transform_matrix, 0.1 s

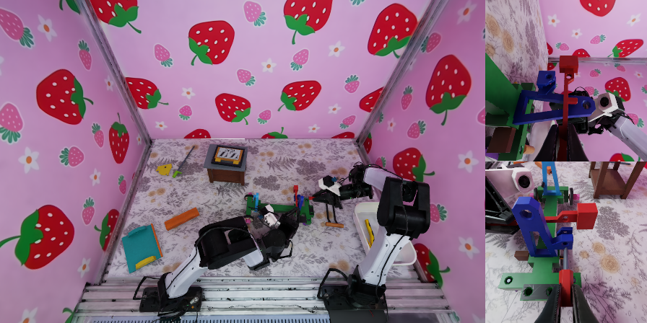R 336 -233 94, 9 86 -50, 99 -10 1, 13. L 272 -142 107, 82 -58 0, 0 0 100, 9. Camera -122 61 885, 64 0 -77, -1 -100 -1
right matrix: 0.043 0.995 0.091 0.336 0.501 -0.100 0.860 -0.233 0.864 0.008 -0.503 0.094; gripper: 0.013
left matrix: 0.579 -0.001 0.815 0.272 0.815 0.004 -0.579 -0.142 -0.002 1.000 0.003 0.107; gripper: 0.009

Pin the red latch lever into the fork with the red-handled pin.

right gripper: 0.000
left matrix: 0.579 0.001 0.815 0.272 0.815 -0.008 -0.579 -0.142 0.006 1.000 -0.005 0.105; gripper: 0.000
